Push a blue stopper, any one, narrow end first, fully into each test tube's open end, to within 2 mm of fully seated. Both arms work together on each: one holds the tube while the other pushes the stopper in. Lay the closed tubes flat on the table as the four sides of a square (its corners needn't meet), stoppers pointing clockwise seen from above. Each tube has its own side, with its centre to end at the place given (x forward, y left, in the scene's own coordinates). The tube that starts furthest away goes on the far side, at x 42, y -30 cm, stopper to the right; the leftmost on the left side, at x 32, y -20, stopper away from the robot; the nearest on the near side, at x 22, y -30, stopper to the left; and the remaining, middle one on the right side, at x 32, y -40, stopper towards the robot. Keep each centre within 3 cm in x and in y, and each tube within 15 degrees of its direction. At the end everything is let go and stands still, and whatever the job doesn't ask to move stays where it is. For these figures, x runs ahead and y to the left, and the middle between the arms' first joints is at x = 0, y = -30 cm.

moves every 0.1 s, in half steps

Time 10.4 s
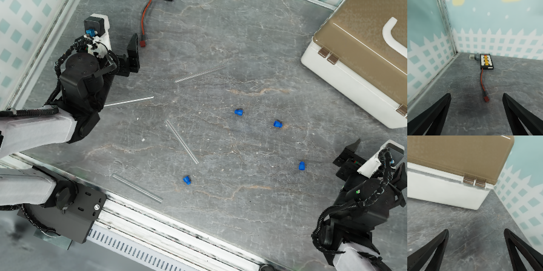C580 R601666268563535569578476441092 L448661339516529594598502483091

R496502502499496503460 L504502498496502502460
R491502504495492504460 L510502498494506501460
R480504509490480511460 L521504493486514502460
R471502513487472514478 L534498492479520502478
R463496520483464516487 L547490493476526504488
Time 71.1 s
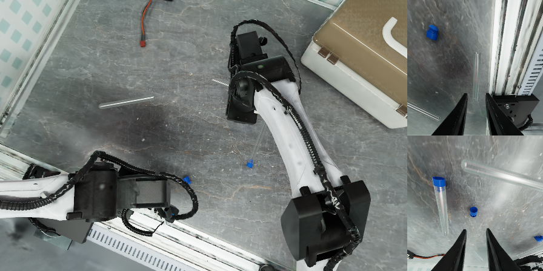C580 R519678296487599502483500401030 L459674247498600500455499410033

R496500495
hold
hold
hold
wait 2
R508504503502498499506 L500506500498500496500
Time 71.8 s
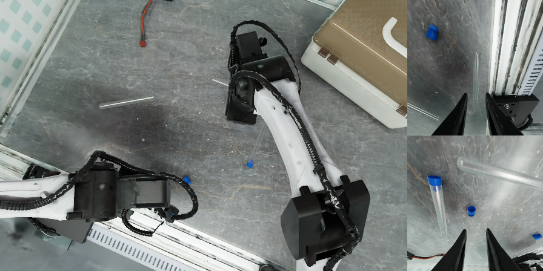C580 R519678296486599501483499401031 L460675247499600500455499410033

R514510503502498499506 L498514501496500491500
R526524504 L498530501489502481500
R533536505 L501536502486504473500
R528534503 L508524499486504473500
R517530504503494501500 L519520494487506475500
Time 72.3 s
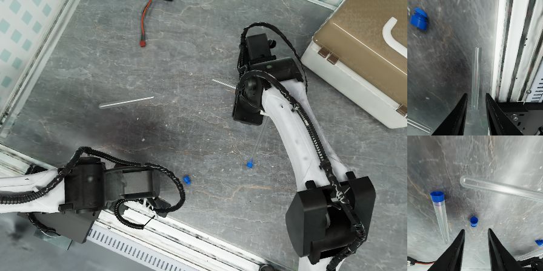C580 R524681296486599501481498402036 L456681248506600497456499410033

R508528503503492501500 L523518492490506478500
R505530502503492501500 L517522493489504481500
R505528502502494499500 L515518494490504482500
R506526499 L517512495493504483500
R504522500 L519510494494504485500
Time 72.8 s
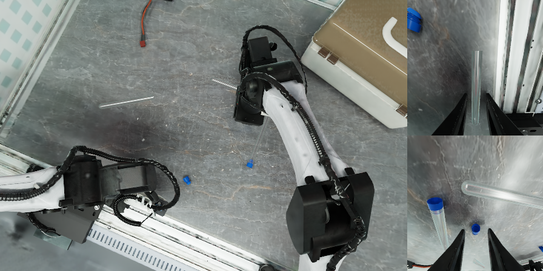C580 R524685297486599501482499402036 L457686248512599493455500411033

R504522498 L517510495495504489500
R504522500 L513512494494502492500
R506520498 L511510495495502493500
R506516498 L507506495495500493500
R506514498 L507502495495502493500
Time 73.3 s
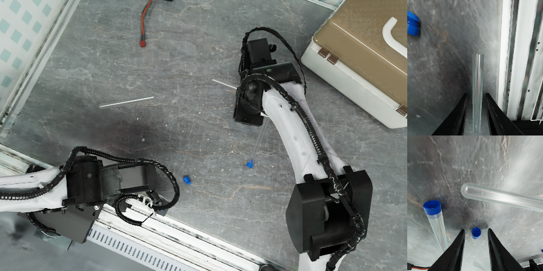C580 R524686297486599502482499402036 L458688248515599493454500411033

R504512498 L507500495496502495500
R503512497 L507500495496502495500
R505512496 L507500495496500495500
R503510497 L504500494
R502504499 L503500497
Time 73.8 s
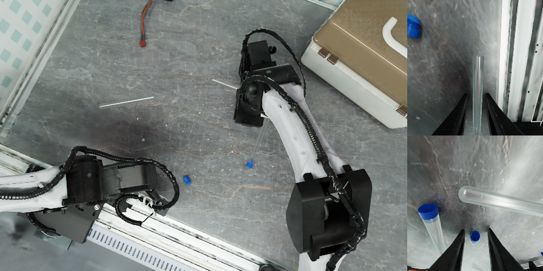C580 R525688296486599501484499401036 L459688247516598492454500411033

L503500497
hold
hold
hold
hold
R501500502500500500465 L499500498500500500466
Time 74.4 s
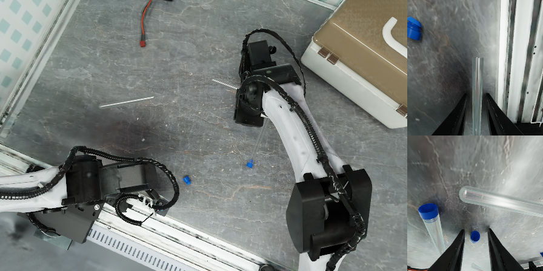C580 R525688297486599502484499401025 L459688247517598491454500411023

R501500502500500500465 L499500498500500500466
R502500499500500500486 L496500500501500502487
R501500497498500501487 L494500501499500503487
R501500497498500501487 L494500501499500503487
R501500497498500501487 L494500501
R501486497 L496486500
R501472497 L496472500
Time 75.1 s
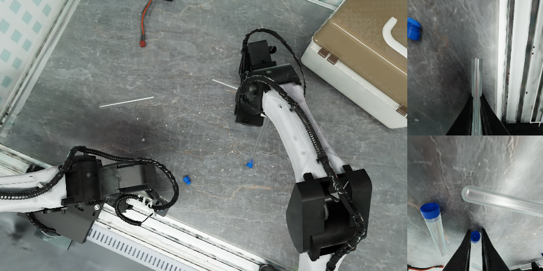C580 R525688297486599502485499401014 L458688247516598490454499411013

R501440497500500500490 L506450508497496503490
R501408502 L522428516496490502490
R497400503513494501490 L541434535488478503490
R498402501522490499490 L545452544482472508490
R499422494535484500490 L546474550475466513490
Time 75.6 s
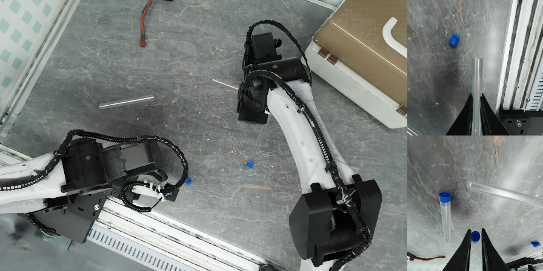C580 R525679296486599503487501401014 L464678253516598486467492406013

R497438499546480500490 L552480549472466510490
R494452511555476502490 L560476548472464506490
R490454533563474505490 L565474550470462502490
R488454542568474506490 L565476550470460500490
R485448546569474509490 L563478551468456501490
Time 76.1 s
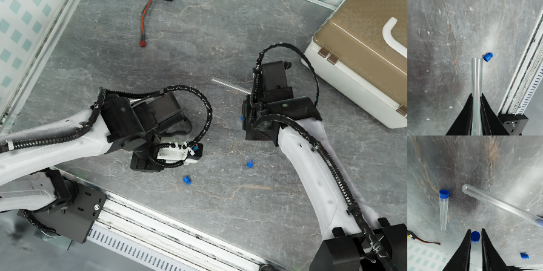C580 R527679290484596522499522403014 L476675265517595473492475404013

R483444547572472510490 L563478549468456501490
R480440550573472512490 L565478550467456499490
R478436549572470515490 L565478550466456497490
R478434551573470517490 L563480551465454495490
R479430548571470519490 L562480547467456495490
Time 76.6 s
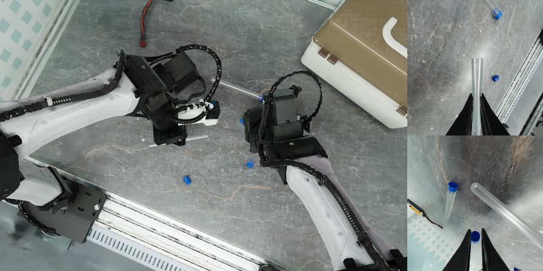C580 R527680290474585545512549414014 L487673276528589463517457411013

R479428546570472520490 L555482542470460496490
R476426545562476517490 L543484529476470495490
R471422543562474517490 L536486522479476496490
R469420539563472519490 L529488518483480496490
R464422533555472517490 L524492516488486498490
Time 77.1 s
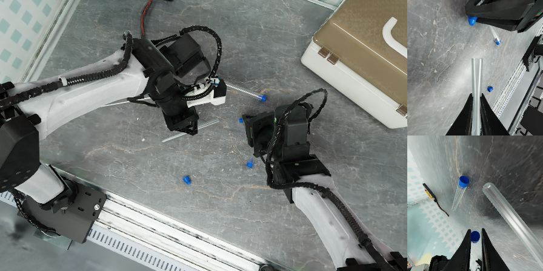C580 R526680291462571559516568428014 L494671281537583458530447421013

R460424528548476514490 L516494511493490499490
R455424528542478510490 L512498508496494500490
R459432522534482509490 L510498509
R469440518529486507490 L509498507
R466444512525486507490 L508498509
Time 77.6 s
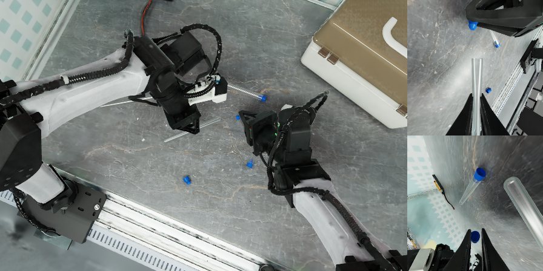C580 R524677293455563564518576438014 L495671282538582457532445423013

R463448510522486506490 L508498508
R460450509520486507490 L504500505
R465450509520488507490
R472452510520490507490
R477452512519492505490
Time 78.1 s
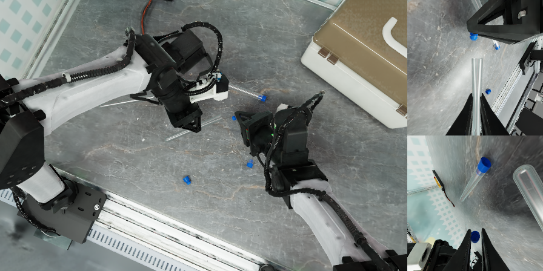C580 R521676292453562563519577439014 L496671282539582457533444424013

R477452512518492505490
R477452512518492505490
R478452514518492505490
R481454512518494505490
R488460512515496504490
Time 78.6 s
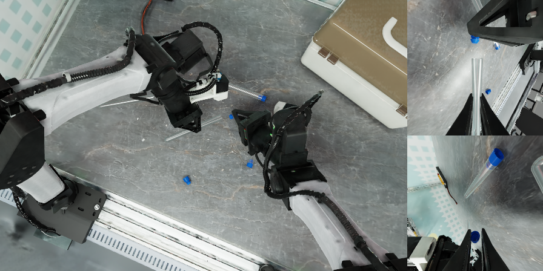C580 R519673293450558565520580444014 L496671282538582457533444424013

R493474509510498502490
R497490503
hold
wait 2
R496500500499496498490
R490498498499490498490
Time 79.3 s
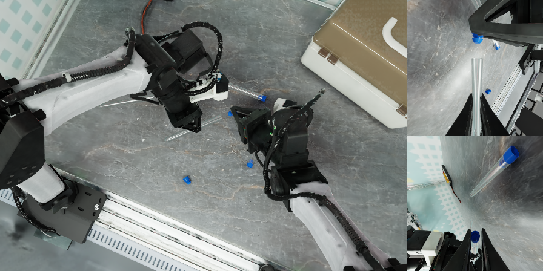C580 R518670294449555566520582447014 L496671282538582457533444424013

R484496498499486498490
R487496499499488498490
R492502497497492499490
R498508494
R499510494
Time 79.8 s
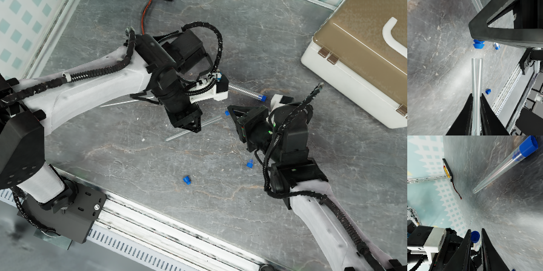C580 R516669294445554564523583450014 L496671282538582457533444424013

R500510496
R501508497
R501508497
R500506500
R501504502
